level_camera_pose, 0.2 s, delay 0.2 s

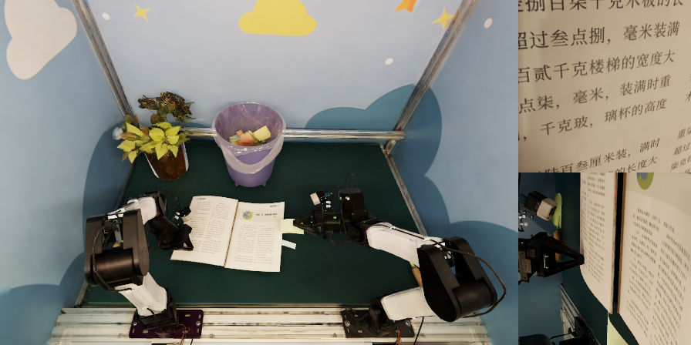R 151 751 415, -91 38 18, 39 92 -1, 1. L -204 844 367, 50 86 -7, 86 -50 -9, 0. Camera 872, 3 77 64, 100 -4 0
R538688354409538518539592499001 L449711342550586493586450491000

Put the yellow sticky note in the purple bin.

R538686353409538518538592499000 L450713342549587493586450489000
